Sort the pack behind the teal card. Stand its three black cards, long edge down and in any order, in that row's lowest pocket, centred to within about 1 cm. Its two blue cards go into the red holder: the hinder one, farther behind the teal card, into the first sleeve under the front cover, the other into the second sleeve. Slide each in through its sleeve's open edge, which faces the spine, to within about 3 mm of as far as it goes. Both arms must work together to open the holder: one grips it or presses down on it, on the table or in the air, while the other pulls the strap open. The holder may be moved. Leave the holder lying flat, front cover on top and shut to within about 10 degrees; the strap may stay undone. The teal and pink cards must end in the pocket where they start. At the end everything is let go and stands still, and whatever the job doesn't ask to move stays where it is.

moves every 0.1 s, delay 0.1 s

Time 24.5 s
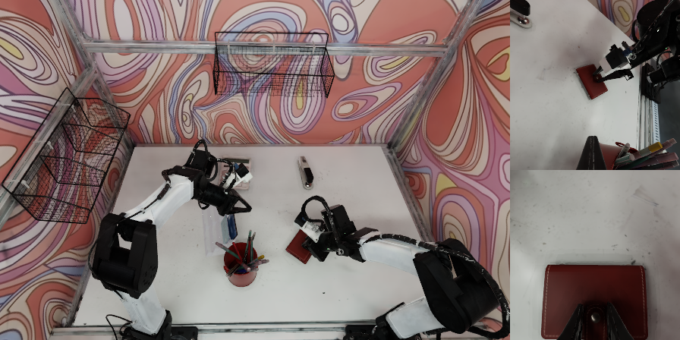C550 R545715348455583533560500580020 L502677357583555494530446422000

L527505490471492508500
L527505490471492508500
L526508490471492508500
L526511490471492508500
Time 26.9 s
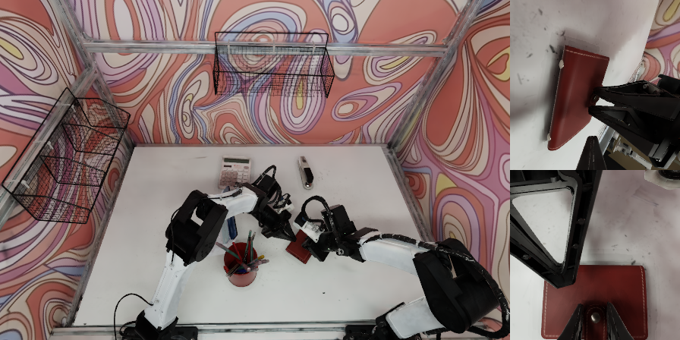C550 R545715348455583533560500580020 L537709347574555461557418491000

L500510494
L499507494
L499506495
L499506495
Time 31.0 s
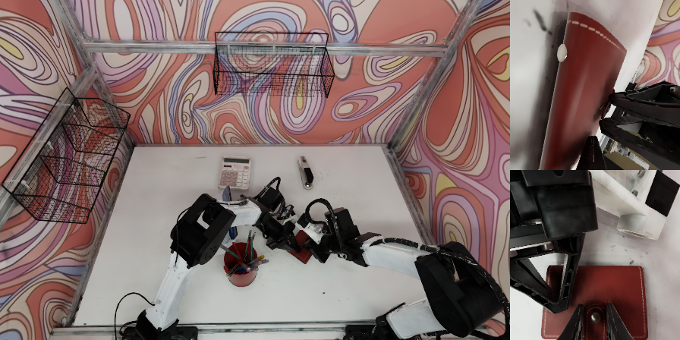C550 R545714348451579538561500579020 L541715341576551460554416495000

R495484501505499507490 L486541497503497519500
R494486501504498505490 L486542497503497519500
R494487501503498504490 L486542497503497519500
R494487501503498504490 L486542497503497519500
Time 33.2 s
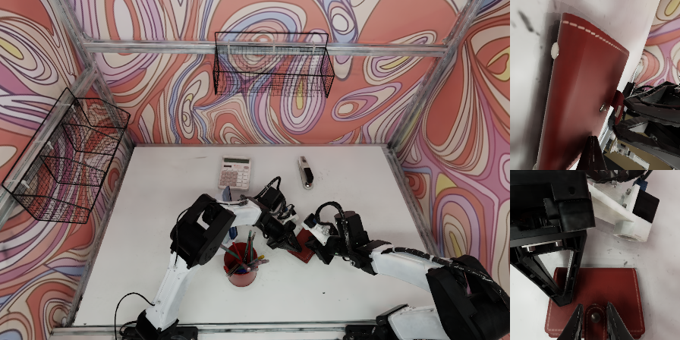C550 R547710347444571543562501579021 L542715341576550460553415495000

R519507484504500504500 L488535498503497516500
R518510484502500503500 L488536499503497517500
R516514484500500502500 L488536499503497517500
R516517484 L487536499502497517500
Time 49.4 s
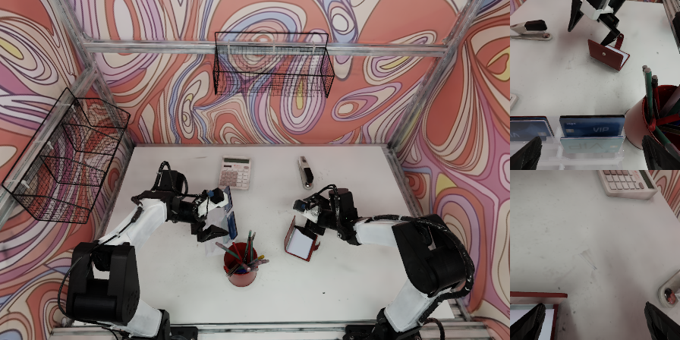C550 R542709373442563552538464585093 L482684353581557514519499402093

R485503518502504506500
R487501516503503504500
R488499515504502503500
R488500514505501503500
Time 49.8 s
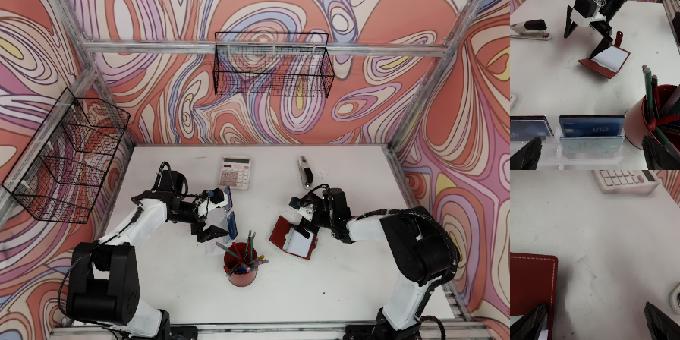C550 R539712376442562553543468584093 L482684353581557514519498402093

R489501512505500502500
R490502511505500502500
R490502511504500501500
R491503509504499501500
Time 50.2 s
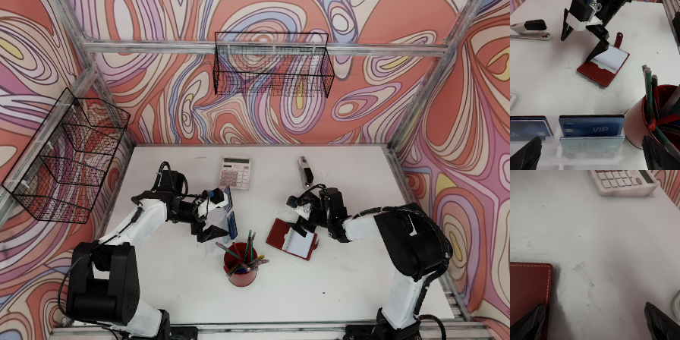C550 R537714378442561554544468584093 L482684353581557514519498402093

R493503507503499500500
R495503505
R495503504
R495503504
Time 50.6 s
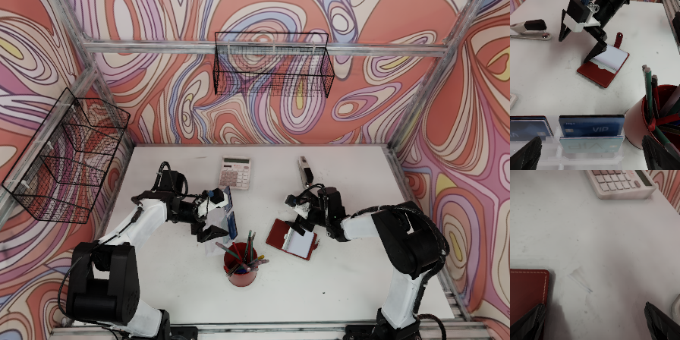C550 R536714379441560555545467583093 L482684353581557514519498402093

R496503504
R497503503
R498503501
R500503499
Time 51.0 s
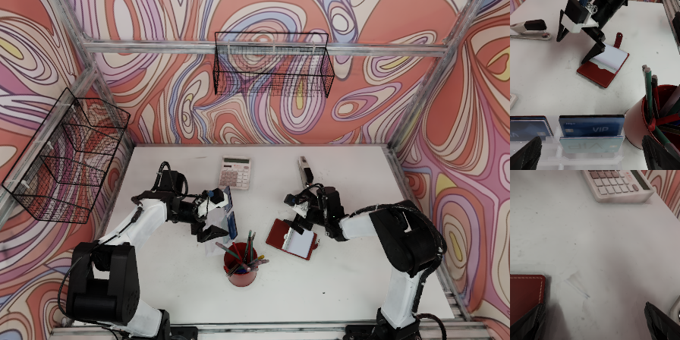C550 R535713381441558556545466583093 L482684353581557514519498402093

R500503498
R501503498
R501503498
R501503498
R501503498
R501503498
R501503498
R501503498
R501503498
R501503498
R501503498
R501503498
R501503498
R501503498
R503488496499500500467 L504505501501500496500
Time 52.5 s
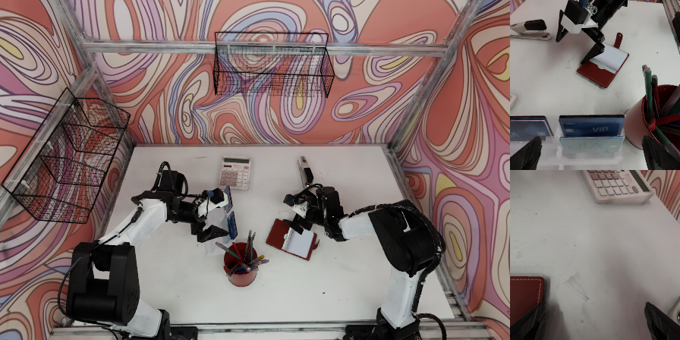C550 R535713381441558556544465583093 L482684353581557514519498402093

R504473494498500500467 L507511502502500493500
R504468496499500501482 L508510502503500492500
R510460490500500504500 L509507505504500491500
R516461483498500506500 L510503507506500490500
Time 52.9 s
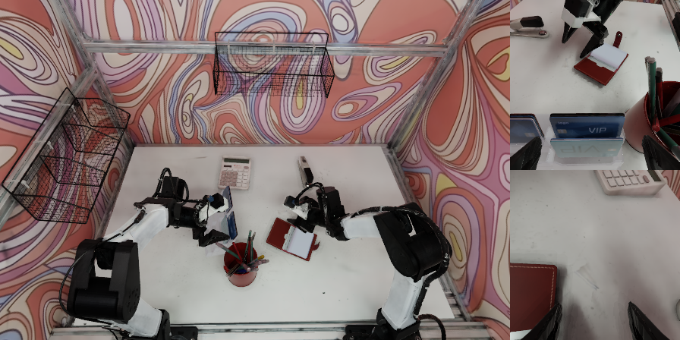C550 R536713377443564551542469585061 L482689352582555515519497402093

R520463473496499507500 L511503507506501489500
R515470479497499507500 L510501506505501491500
R514474476496498508500 L510497506504501494500
R515478472494497508500 L509495506504501496500
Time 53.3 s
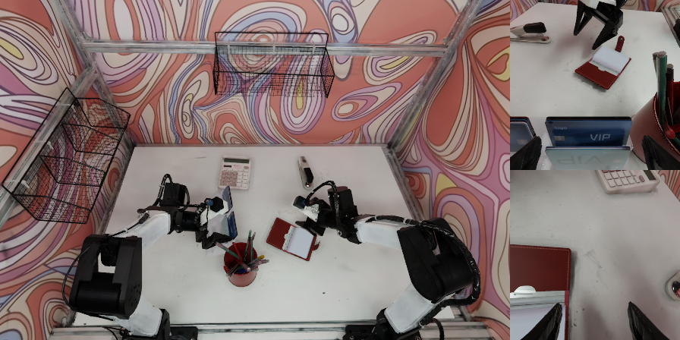C550 R543707370443566548543474587061 L484693353586548517520499402093

R521478465492497508500 L509496504502501497500
R514476476496497508500 L508498501501502497500
R513480474496496508500 L508498500500502497500
R514486469494496508500 L507498499
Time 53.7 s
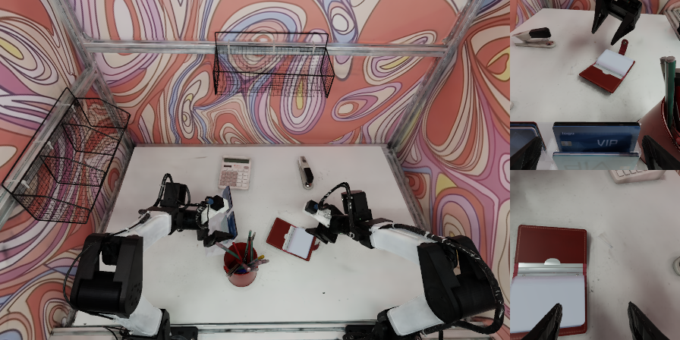C550 R550704361441569542543482589061 L485692354587547519521501402093

R519488463492496509500 L508498499
R519488462493496509500 L508498498
R516489465494496510500 L507498498
R512492467495495509500 L506498499
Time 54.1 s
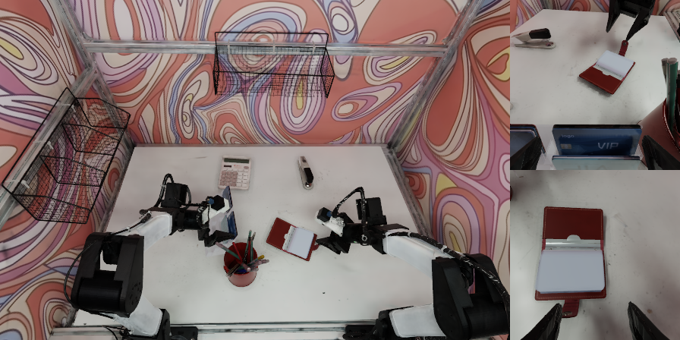C550 R557705351439571535542492590061 L485692354587546519521501402093

R508492473496496509500 L506498499
R500495484500496509500 L506498499
R494497493503497510500 L505498499
R491498499504498510500 L503498499
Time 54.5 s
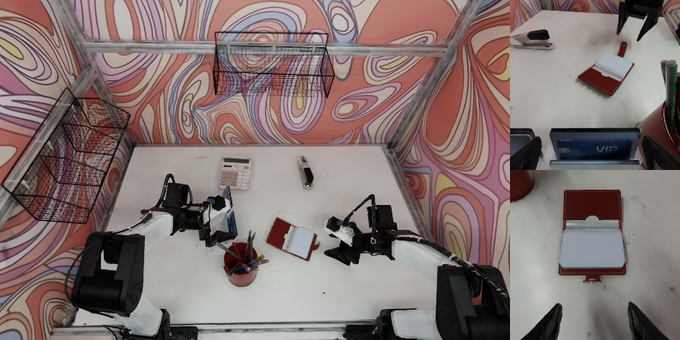C550 R562707342436572528540501592061 L486692354587545518520500402093

R492496505506499510500 L502499500
R493494509507500509500
R493493510507500509500
R493493510507500509500
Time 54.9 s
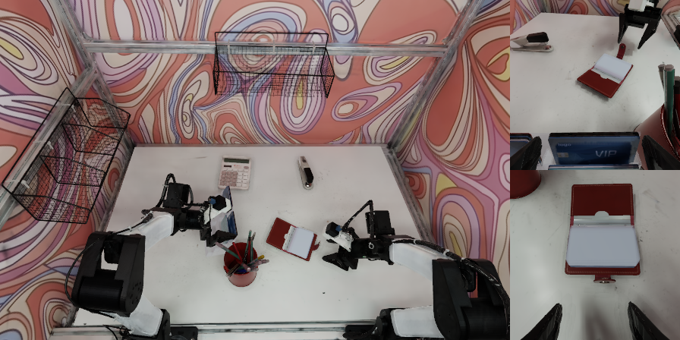C550 R560711341433570526539503592061 L487692354588544517519500402093

R493493510507501509500
R494491509506501508500
R495487509506501507500
R495485509506501507500
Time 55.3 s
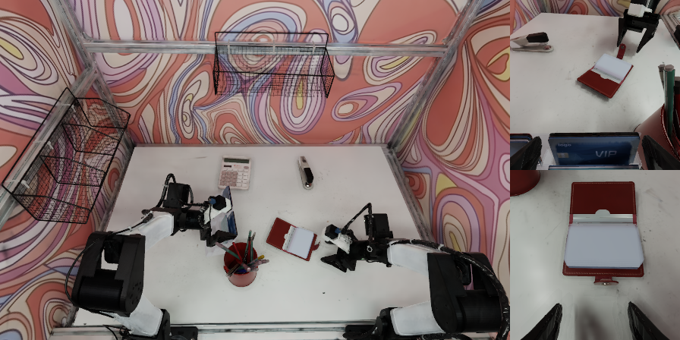C550 R560714341432568527538502592061 L487692354588544517519500402093

R495485508505501507500
R495486507504501507500
R496486507504501507500
R497488506503501506500
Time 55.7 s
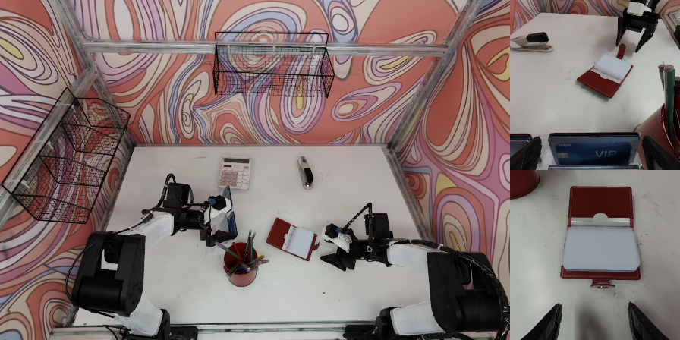C550 R559713342430566528538501592061 L487692354588544517519500402093

R498490504503501504500
R499493502
R499496501
hold
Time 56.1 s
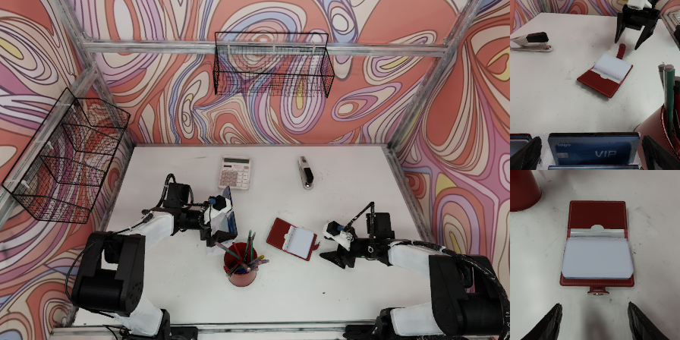C550 R558710343428562530539500592061 L487692354588544517519500402093

hold
hold
R501502500
hold
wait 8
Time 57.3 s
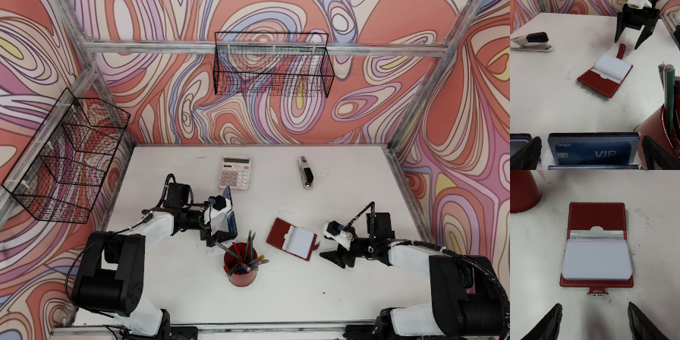C550 R558710343427562530539501592061 L487692354588544517519500402093

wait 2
L499500499
L498499498
L499499498
L500499499
hold
L500499499
L501499500
hold
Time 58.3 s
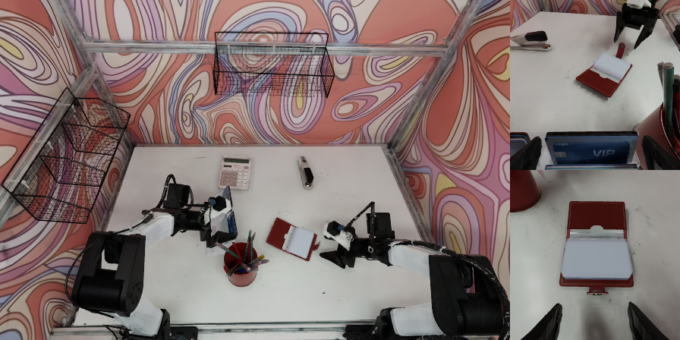C550 R558710343428562530539500592061 L487692354588545517519499402093

L501498501
L500498501
L500498501
hold
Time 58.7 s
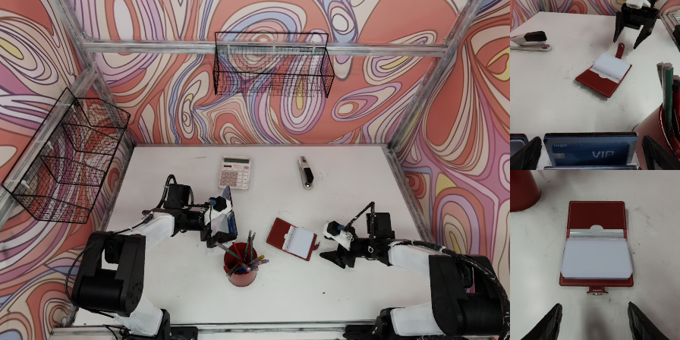C550 R559710343428562530539500592061 L487692353588544517519500402093

hold
L499497500
L498496500
L498496500
L499497500
L499497500
L500497500
L500497500
L500498501
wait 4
L500499501501500501488
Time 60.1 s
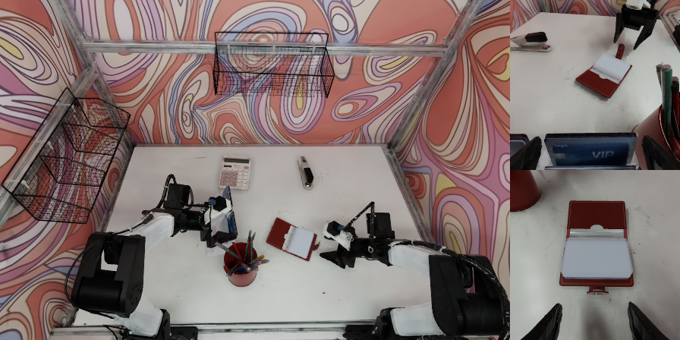C550 R559710343428562530539500592061 L487692353588544517519500402093

L500499501501500501488
L500499501501500501493
hold
hold
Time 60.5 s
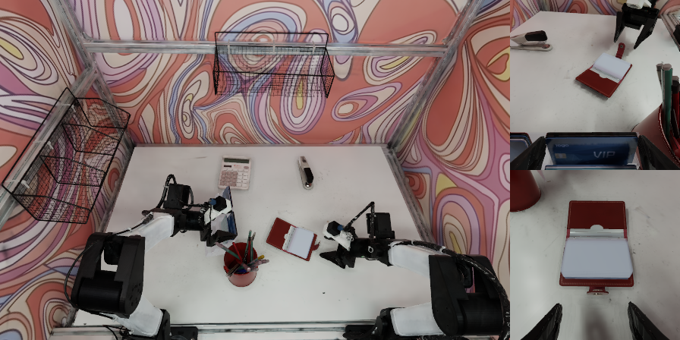C550 R559710343428562530539500592061 L487692353588545517519500402085

hold
L501499501501500500507
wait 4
R495504502500500501500 L502494501
R491507504500501502500 L504490502
R489509505501501503500 L505488502
R490507504502501502500 L503490502
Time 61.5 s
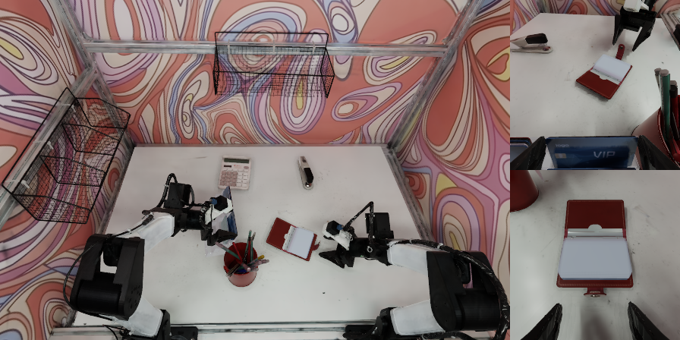C550 R558711344428562530540501592061 L488690354588545517519502402085

R492507503 L501496500
R493506503 L499501499497499500500
R494508502501501501500 L499502498497499500500
R494509500 L499502498497499500500
